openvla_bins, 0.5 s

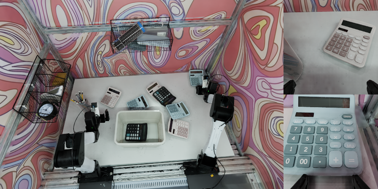R 470 -60 1215, 0 -38 92, 100 -4 -2, 55. L -289 112 1041, -4 -50 87, 100 -4 2, 95. Camera 997, -2 -56 -83

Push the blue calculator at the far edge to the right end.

129 128 128 128 129 128 149 128 128 128 128 128 128 253
